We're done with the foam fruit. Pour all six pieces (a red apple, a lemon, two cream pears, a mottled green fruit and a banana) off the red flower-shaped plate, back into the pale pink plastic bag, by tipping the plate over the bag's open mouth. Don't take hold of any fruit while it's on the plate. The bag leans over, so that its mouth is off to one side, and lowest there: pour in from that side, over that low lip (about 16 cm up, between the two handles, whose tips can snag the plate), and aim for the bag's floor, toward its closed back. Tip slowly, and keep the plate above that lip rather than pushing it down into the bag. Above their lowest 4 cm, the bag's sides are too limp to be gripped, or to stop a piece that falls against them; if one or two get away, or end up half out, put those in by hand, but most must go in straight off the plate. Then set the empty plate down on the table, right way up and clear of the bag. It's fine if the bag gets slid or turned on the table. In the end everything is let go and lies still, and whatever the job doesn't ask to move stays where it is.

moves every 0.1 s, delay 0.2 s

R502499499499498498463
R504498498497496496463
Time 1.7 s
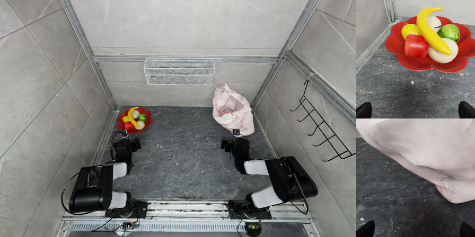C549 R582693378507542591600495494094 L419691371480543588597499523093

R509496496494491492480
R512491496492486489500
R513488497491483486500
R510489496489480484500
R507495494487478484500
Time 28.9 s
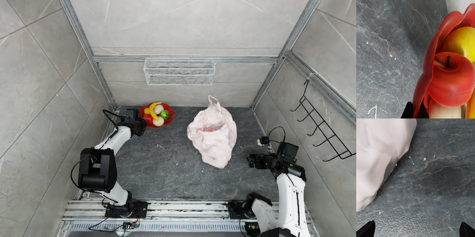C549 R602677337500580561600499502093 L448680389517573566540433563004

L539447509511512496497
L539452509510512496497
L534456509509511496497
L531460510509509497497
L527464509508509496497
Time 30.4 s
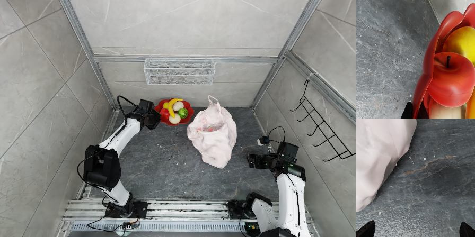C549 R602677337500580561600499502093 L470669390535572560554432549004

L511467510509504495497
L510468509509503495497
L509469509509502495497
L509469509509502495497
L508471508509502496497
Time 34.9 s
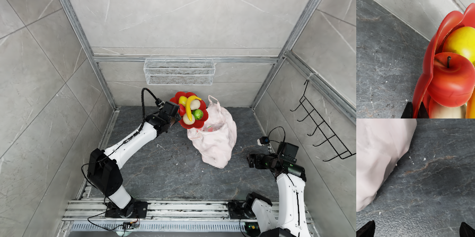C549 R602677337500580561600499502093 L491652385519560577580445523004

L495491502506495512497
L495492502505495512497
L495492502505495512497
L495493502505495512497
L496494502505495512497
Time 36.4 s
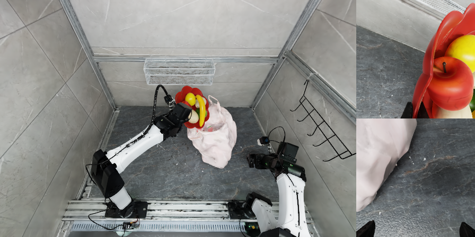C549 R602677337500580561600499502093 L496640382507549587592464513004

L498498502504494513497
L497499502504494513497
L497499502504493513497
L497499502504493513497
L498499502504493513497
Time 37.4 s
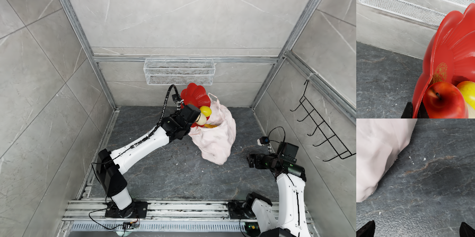C549 R602677337500580561600499502093 L501633379501541591597477509004

L500499501504493513497
L500500500504493514497
L500501500504493514497
L500501500504494514497
L500502500504494514497
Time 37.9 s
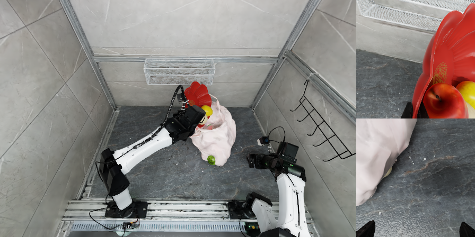C549 R602677337500580561600499502093 L504630378498536593598484509004

L500501501505493514497
L501500501505493514497
L502501500505493514497
L502501500504493514497
L502500499504493514497
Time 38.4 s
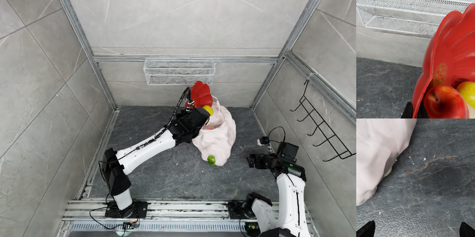C549 R602677337500580561600499502093 L506627377495531595599492508004

L502500499505493514497
L502501498505493514497
L503502498505493515497
L503504499504493515497
L502508500503493514497
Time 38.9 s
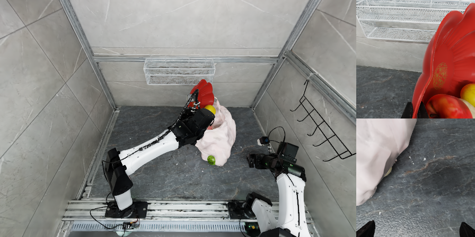C549 R602677337500580561600499502093 L509623375493524597600499507004

L502509500502493513497
L503510499502493514497
L503512499501493515497
L503513499501494514497
L502513499500494514497
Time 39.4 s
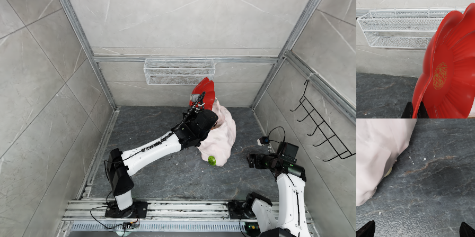C549 R602677337500580561600499502093 L512620374491518598600504508004

L500514500500494512497
L499518501498494512497
L499520502498494511497
L499522502497494511497
L499522502497494511497
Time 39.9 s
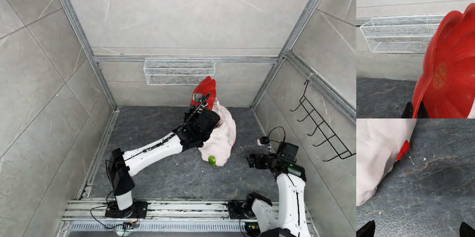C549 R602677337500580561600499502093 L513618373490515598599506509004

L499522501497494511497
L500520501497495510497
L498513499497497508497
L496505499498498505497
L496500499
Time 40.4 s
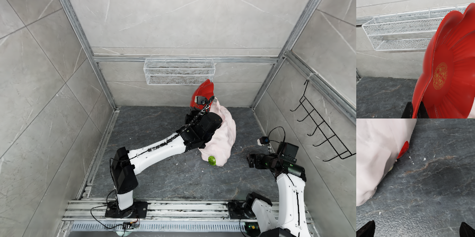C549 R602677337500580561600499502093 L514623374485516598598514513004

L498498499
L499497500
L500497500
L500496500
L500497500
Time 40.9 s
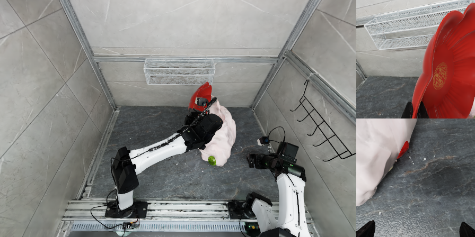C549 R602677337500580561600499502093 L513624374483517597597517514004

L500498500
hold
hold
L495499502500500497497
L490499505499500496497
L477500509497500493497
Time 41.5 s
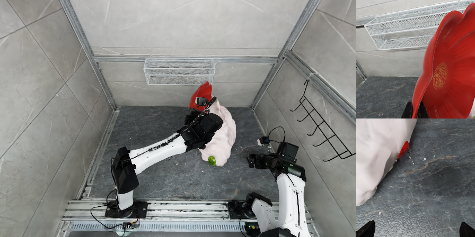C549 R602677337500580561600499502093 L513623374483516597598517514004

L464501512495500491497
L464500510496500491497
L461504507495501489497
L463510504493503488497
L462517505491503488497
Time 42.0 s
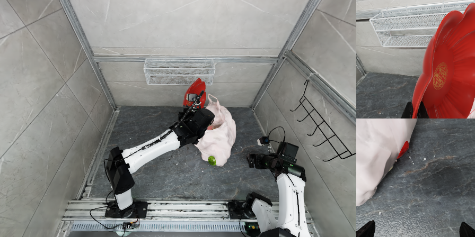C549 R602677337500580561600499502093 L500622378482521596598506517004

L459521506491502487497
L459523504491502485497
L462525502490503484497
L464526502490504483497
L466528502490504482497
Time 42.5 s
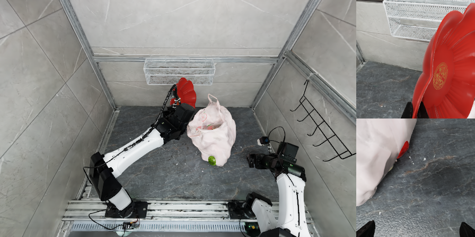C549 R602677337500580561600499502093 L482628381484533593598492520004

L471529501491504483497
L474531502491504481497
L476533504491504480497
L481530503492504482497
L483531505492504480497
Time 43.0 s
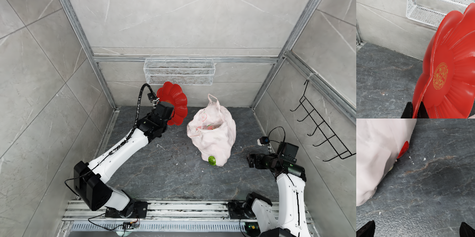C549 R602677337500580561600499502093 L466638383489546588594476524004

L486532506492504478497
L489528506494504480497
L492529508495504479497
L495530511496504478497
L498524511497504480497
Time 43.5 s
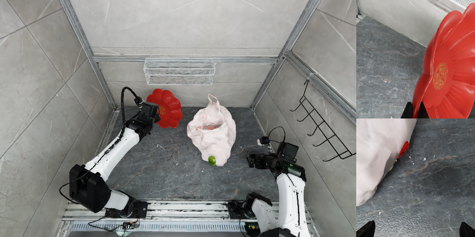C549 R602677337500580561600499502093 L457650385495557582588463531004

L499528515497504480497
L503535519496504479497
L504537518496504481497
L506541519495504480497
L509539521496504479497
